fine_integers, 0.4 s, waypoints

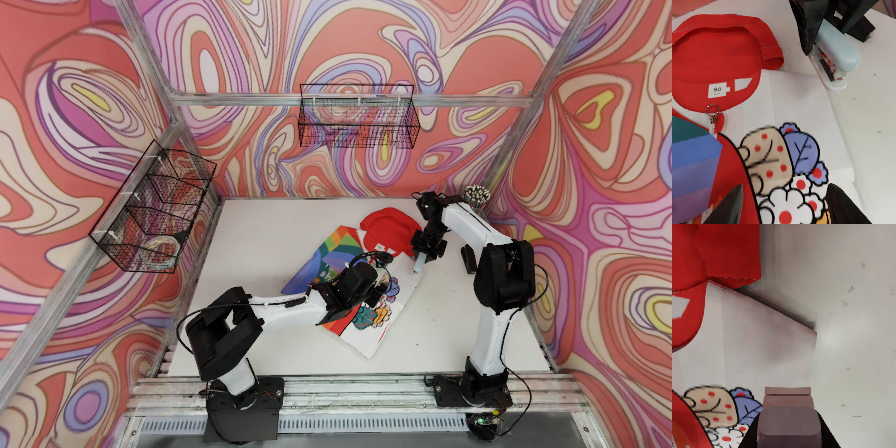R 369 -223 102, -6 6 -100, -48 -87 -3, 25. L 273 -67 138, 59 -59 -55, -71 -70 -1, 49. Camera -126 66 878, 64 -1 -77, -1 -100 0
36852,-22344,10173,-29962,7715,1083,2539,27286,-6665,13842,22939,-9636,12387,4884

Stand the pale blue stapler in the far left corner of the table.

35694,-18214,10996,-29445,10636,934,1520,27339,-6795,13877,22903,-9595,12395,4810
